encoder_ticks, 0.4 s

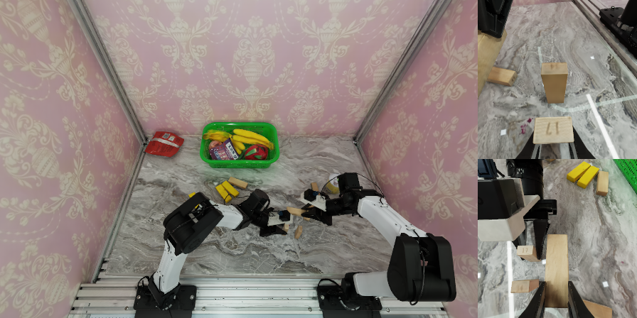R joints 0 80 48 -43 -47 -72, 261 -184 119, 16 72 -67, 98 -22 0, 24. L joints -47 119 59 18 43 33, 226 -116 38, -15 -86 -50, -98 18 -2, 24. Camera -109 58 897, 62 0 -78, 0 -100 0
2046,2962,2591,1562,1516,1231,24,1511,3405,2720,2248,2541,2426,24

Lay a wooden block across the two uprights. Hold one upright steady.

2042,2944,2585,1552,1492,1225,0,1511,3405,2720,2248,2541,2426,19
